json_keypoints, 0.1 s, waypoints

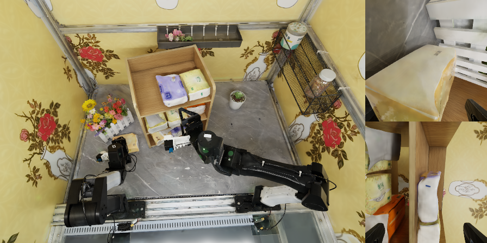R 272 23 351, 89 45 -12, 10 6 99, 88. L 306 328 47, 80 12 -59, 58 9 81, 88. Camera -107 47 977, 51 -3 -86, -5 -100 0
{"right": {"points": [166.2, -30.9, 365.0, 267.0, 19.6, 296.9, 277.9, 26.5, 404.6]}, "left": {"points": [210.1, 314.4, 117.2, 337.6, 333.1, 90.4, 274.7, 323.4, 2.9]}}

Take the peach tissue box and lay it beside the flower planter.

{"right": {"points": [165.6, -30.7, 365.3, 266.5, 19.5, 297.1, 277.5, 26.5, 404.9]}, "left": {"points": [211.5, 315.6, 120.2, 339.9, 335.2, 97.9, 279.7, 326.4, 8.0]}}
